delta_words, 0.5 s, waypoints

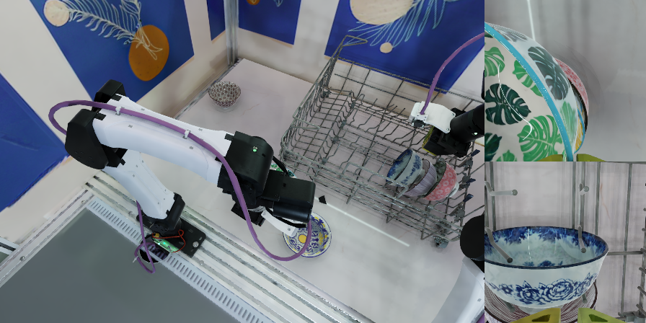R 450 503 403, -11 94 33, 50 -24 84, 6. L 41 543 272, 17 91 37, -53 40 -75, 3. Camera 707, -1 82 58, 100 1 0

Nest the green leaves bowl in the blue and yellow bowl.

R close 1 L right 92 down 13 near 87 tipaway 2 ccw 3 tipright 5 close 3
